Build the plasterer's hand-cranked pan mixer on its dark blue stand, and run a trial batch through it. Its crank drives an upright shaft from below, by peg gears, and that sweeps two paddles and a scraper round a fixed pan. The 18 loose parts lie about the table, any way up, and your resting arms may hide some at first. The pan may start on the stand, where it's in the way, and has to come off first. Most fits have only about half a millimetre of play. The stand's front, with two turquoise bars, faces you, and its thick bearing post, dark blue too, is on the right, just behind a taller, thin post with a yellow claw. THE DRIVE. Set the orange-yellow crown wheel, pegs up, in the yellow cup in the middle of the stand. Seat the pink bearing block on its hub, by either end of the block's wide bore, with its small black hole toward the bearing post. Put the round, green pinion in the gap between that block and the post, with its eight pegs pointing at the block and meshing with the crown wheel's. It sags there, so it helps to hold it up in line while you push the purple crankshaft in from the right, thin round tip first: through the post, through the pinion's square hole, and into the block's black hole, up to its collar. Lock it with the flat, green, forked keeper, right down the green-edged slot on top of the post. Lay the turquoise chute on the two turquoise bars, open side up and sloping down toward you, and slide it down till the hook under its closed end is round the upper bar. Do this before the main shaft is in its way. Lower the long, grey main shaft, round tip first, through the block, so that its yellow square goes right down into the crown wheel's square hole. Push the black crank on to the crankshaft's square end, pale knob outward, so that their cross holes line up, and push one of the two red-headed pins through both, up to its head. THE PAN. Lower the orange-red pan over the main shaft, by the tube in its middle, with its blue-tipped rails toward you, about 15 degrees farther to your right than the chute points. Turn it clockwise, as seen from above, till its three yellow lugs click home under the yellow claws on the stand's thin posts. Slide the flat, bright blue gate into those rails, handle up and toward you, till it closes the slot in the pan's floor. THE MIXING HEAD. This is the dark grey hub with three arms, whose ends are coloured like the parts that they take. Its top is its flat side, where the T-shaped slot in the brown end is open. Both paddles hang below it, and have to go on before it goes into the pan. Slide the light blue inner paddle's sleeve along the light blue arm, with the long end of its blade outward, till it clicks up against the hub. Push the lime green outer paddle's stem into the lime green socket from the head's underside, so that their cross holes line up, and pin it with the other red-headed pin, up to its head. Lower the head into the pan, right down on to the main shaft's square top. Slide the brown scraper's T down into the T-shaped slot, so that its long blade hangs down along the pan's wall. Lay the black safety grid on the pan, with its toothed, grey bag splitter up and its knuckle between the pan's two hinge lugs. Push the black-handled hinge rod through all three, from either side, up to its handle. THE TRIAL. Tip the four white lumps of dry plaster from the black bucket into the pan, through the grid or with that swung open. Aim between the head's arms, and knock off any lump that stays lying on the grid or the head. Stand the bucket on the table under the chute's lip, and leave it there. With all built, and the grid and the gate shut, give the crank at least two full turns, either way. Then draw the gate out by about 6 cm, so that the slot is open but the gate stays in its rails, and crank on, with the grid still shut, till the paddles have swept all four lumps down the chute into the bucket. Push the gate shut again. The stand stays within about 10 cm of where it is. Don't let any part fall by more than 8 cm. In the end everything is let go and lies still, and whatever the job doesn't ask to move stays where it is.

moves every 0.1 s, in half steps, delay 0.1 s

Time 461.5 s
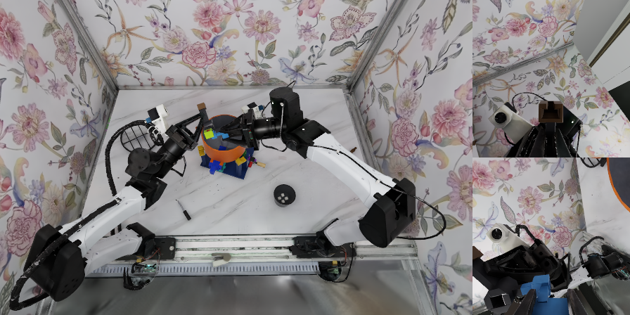C560 R493647356404527505525593475027 L482633363566461564496413451007

R500492500 L517542504489504510494
R498490500498500498490 L517542504489504510494
R496482499493500495490 L517542504489504510494
R494476501490502489490 L517544506489504510494
R496480501501500494490 L517548506487504510494
R496488503514498498490 L519552508485506512494
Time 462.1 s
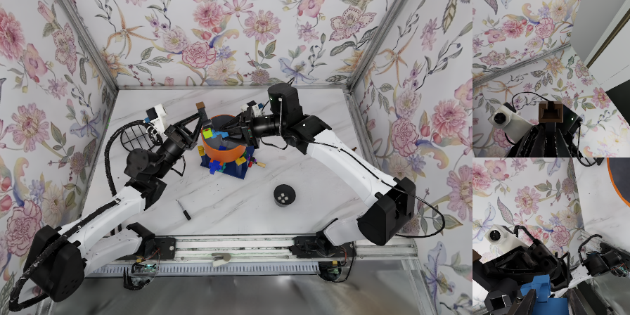C560 R492645356405531504529592473027 L481630362565458564495414449007

R501498506511500511490 L521558507486506514494
R503500508511500521490 L523558509484506514494
R503500508499502520490 L523558509484506514494
R503498506486504514490 L523558507484506514494
